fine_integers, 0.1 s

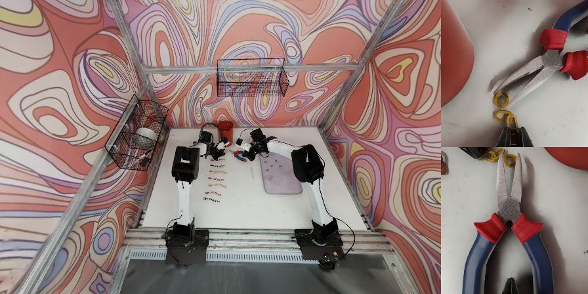R 468 -1 19, 24 52 -82, 91 -41 1, 0. L 492 132 14, 33 -62 -71, -87 -49 1, 9. Camera -154 115 880, 63 3 -78, 0 -100 -4
46809,-75,1862,-22910,-14769,-7241,0,49182,13234,1368,22364,-13096,9069,855

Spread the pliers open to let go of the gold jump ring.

46697,-71,1860,-22848,-14800,-7119,4000,49186,13241,1364,22370,-13097,9071,500
